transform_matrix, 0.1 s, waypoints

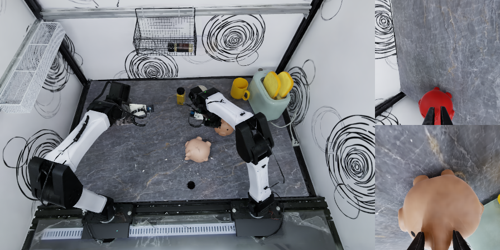R 384 -183 106, 20 -43 -88, 91 -26 34, 33. L 386 216 199, 56 1 -83, -82 -9 -56, 9. Camera -109 -23 915, 51 -1 -86, -3 -100 0
right matrix: 0.369 0.907 0.203 0.384 0.865 -0.255 -0.432 -0.183 -0.340 0.336 -0.878 0.106; gripper: 0.033
left matrix: 0.083 -0.824 0.561 0.386 -0.995 -0.095 0.007 0.216 0.047 -0.559 -0.828 0.199; gripper: 0.009

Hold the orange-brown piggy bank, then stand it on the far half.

right matrix: 0.370 0.906 0.206 0.384 0.866 -0.256 -0.428 -0.183 -0.335 0.337 -0.880 0.107
left matrix: 0.083 -0.822 0.564 0.386 -0.995 -0.096 0.007 0.216 0.049 -0.562 -0.826 0.200; gripper: 0.008
